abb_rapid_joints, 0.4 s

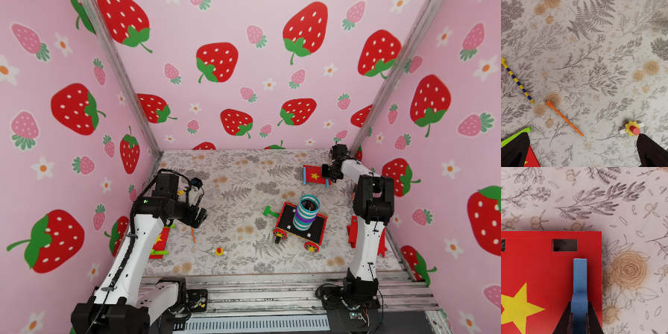R joints -5 129 100 -32 4 4, 543 -366 42, 47 -10 -88, -19 -98 1, 12. L joints -3 63 61 -60 13 24, 253 257 191, 44 -26 -86, -49 -87 0, 95. Camera -132 66 863, 67 -2 -74, -2 -100 1
T_ROB_R: MoveAbsJ [-4.6,129.5,100.4,-32.2,3.5,4.0], vmax, fine, tool0;
T_ROB_R: g_MoveTo 11.9;
T_ROB_L: MoveAbsJ [-2.8,62.6,60.5,-59.7,13.3,23.9], vmax, fine, tool0;
T_ROB_L: g_MoveTo 95.0;

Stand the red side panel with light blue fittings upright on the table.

T_ROB_R: MoveAbsJ [-4.6,127.7,100.5,-34.1,3.6,4.0], vmax, fine, tool0;
T_ROB_R: g_MoveTo 0.0;
T_ROB_L: g_MoveTo 95.5;
